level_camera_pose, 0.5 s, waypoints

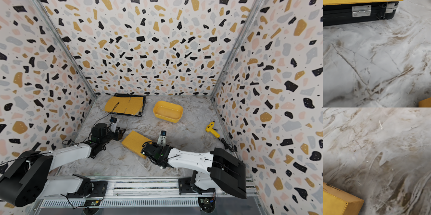R -4 712 278, -5 74 67, 98 17 -12, 52. L -271 712 389, 38 56 74, 92 -13 -37, 52. Camera 791, 1 77 64, 100 -2 0
R499678320495574567598517488052 L432678347538556574592487463052

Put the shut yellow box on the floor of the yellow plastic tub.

R497682313512573567593516466052 L434681348551556565583486446053
